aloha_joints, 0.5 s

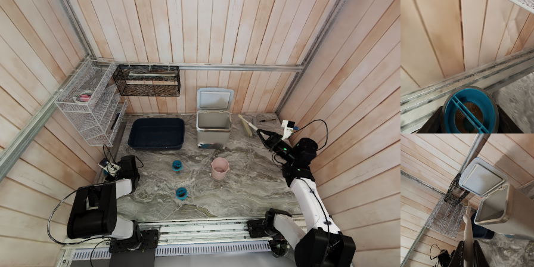R joints -16 55 37 19 -51 60, 328 -265 315, 82 57 0, 29 -41 -86, 9. L joints 3 87 26 20 -51 -36, 304 455 77, 43 81 -41, 89 -46 1, 57. Camera -92 52 865, 61 -8 -79, -9 -100 3
[0.060, 1.517, 0.448, 0.353, -0.890, -0.625, 0.63, -0.287, 0.966, 0.648, 0.337, -0.889, 1.045, 0.10]

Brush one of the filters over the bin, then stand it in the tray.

[-0.026, 1.263, 0.608, -0.121, -0.858, -0.775, 0.17, -0.248, 0.910, 0.629, 0.313, -0.849, 0.901, 0.00]
